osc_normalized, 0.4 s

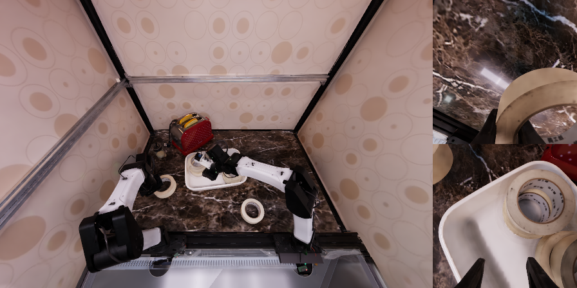R 315 116 124, 26 54 -80, 91 -42 2, 44. L 220 375 94, 6 7 -100, 58 -81 -2, 23. Camera -56 65 797, 64 -1 -77, -1 -100 0

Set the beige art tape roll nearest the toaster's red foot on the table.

[0.206, 0.209, -0.005, 0.039, -0.018, 0.013, 0.00, -0.008, 0.017, -0.021, -0.006, 0.000, 0.012, 0.82]
